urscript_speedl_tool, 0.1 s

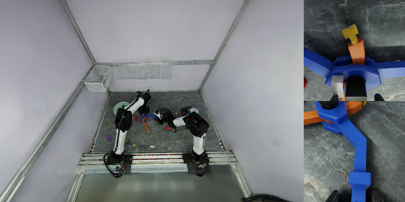R 33 876 467, -71 57 41, 50 2 86, 34. L -83 827 488, 0 100 -3, 100 0 4, 35. Camera 889, -1 78 62, 100 1 0

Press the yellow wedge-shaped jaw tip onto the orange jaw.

speedl(in_tool([0.003, 0.018, -0.113, -0.07, -0.25, 0.22]), a=5) # right
rq_move(158) # right
speedl(in_tool([-0.014, -0.011, -0.033, 0.02, -0.04, 0.00]), a=5) # left
rq_move(158) # left
